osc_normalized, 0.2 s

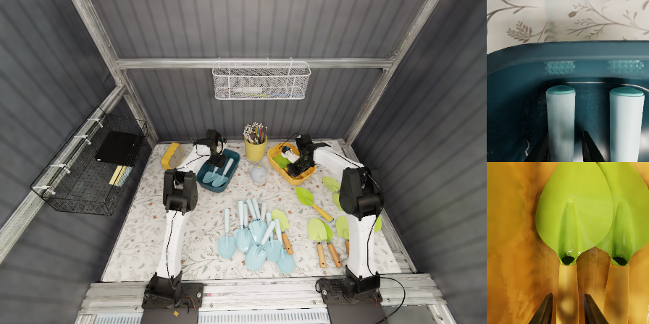R 497 -193 37, 27 18 -95, 54 -84 -1, 34. L 578 181 20, 37 -14 -92, -40 -92 -2, 33. Camera -49 60 799, 63 -1 -78, -2 -100 -1

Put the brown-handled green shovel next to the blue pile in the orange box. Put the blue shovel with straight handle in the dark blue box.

[-0.027, 0.007, 0.212, -0.010, 0.009, -0.016, 0.28, -0.010, -0.005, 0.232, -0.011, -0.012, 0.013, 0.27]
